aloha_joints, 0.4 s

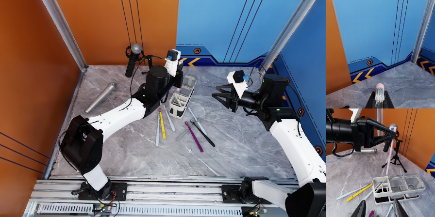R joints 2 69 57 -14 -54 -22, 328 -158 299, 50 82 -27, 86 -51 0, 35. L joints -37 99 74 20 -7 -3, 447 -14 322, 86 -51 -7, -51 -86 3, 8. Camera -98 44 849, 53 1 -85, 2 -100 0
[-0.654, 1.721, 1.296, 0.352, -0.114, -0.045, 0.09, 0.039, 1.210, 0.991, -0.251, -0.943, -0.385, 0.38]

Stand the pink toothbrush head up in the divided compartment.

[-0.658, 1.756, 1.142, 0.596, -0.125, -0.048, 0.00, 0.039, 1.210, 0.991, -0.251, -0.943, -0.385, 0.37]
